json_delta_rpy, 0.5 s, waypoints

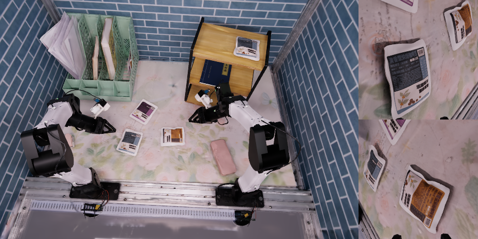R 307 -98 110, 3 74 -67, 37 -63 -69, 31. L 237 259 107, 9 -70 -71, -28 -70 66, 28. Camera -164 -33 959, 48 0 -87, 4 -100 3

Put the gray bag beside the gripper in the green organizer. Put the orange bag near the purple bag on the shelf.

{"right": {"position": {"x": -6.9, "y": 3.4, "z": -5.3}, "rotation": {"roll": 3.8, "pitch": 3.1, "yaw": 0.5}, "grip": 0.36}, "left": {"position": {"x": 1.5, "y": 0.6, "z": 0.0}, "rotation": {"roll": 0.4, "pitch": -0.3, "yaw": -0.1}, "grip": 0.33}}
